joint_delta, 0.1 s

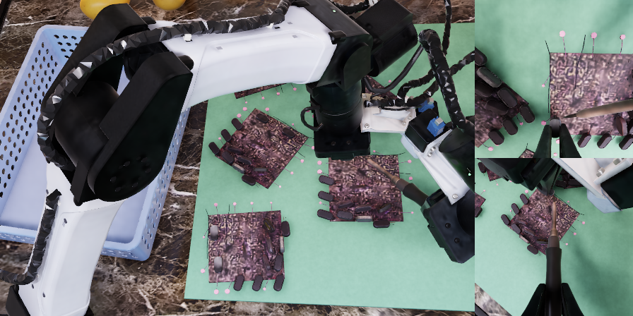R joints 48 54 29 -33 7 10, 169 -136 88, 42 32 -85, 61 -79 0, 15. L joints -50 126 94 -53 3 39, 278 -33 33, 1 -11 -99, -100 -3 -1, 9. Camera -121 -3 736, 48 14 -87, 7 -99 -12

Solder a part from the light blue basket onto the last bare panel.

R499510495512499500485 L497507479513495503495
